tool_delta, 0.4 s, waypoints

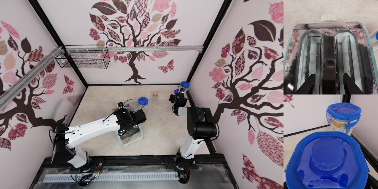R 325 690 542, 33 43 84, 93 1 -37, 92. L -123 606 297, -27 77 58, 92 2 40, 49. Camera 796, -1 77 64, 100 1 0

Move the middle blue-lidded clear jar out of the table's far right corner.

R492497518502497497500 L497501515499500500499
